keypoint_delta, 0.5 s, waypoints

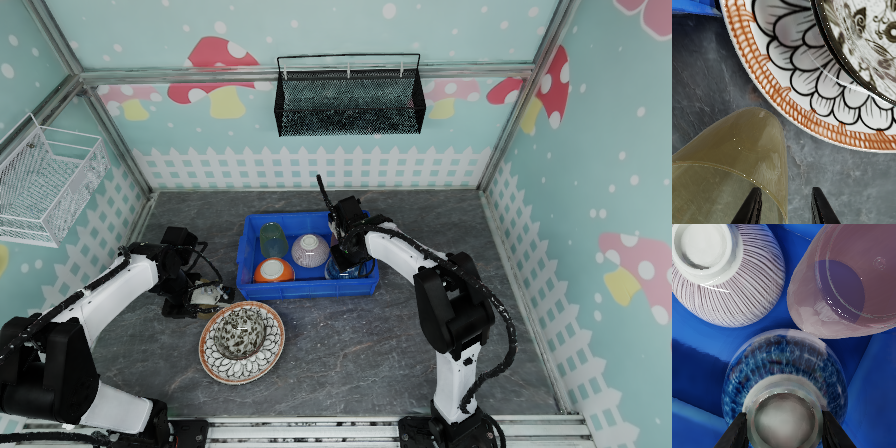R 28 794 529, -17 93 34, 89 0 46, 47. L -342 795 389, 0 100 8, 0 8 -100, 28. Camera 884, 0 77 64, 100 0 0

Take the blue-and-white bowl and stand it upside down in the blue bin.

R500512497542499521462500479 L499506502498500493497500502
